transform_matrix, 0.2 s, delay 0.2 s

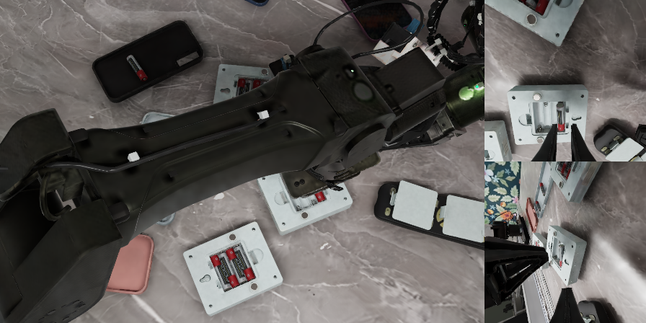R 282 -132 72, -27 80 -53, 33 -44 -83, 0. L 251 -53 70, 19 1 -98, 38 -92 6, 17. Camera 11 13 723, 35 3 -94, 1 -100 -3
right matrix: 0.905 0.330 -0.269 0.282 0.400 -0.442 0.803 -0.132 0.146 -0.834 -0.532 0.072; gripper: 0.000
left matrix: 0.905 0.381 0.191 0.251 0.386 -0.922 0.012 -0.053 0.180 0.063 -0.982 0.070; gripper: 0.017

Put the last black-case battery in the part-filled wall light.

right matrix: 0.905 0.330 -0.269 0.282 0.400 -0.441 0.803 -0.132 0.146 -0.834 -0.531 0.072
left matrix: 0.890 0.426 0.162 0.286 0.428 -0.903 0.020 -0.002 0.155 0.052 -0.987 0.086; gripper: 0.020
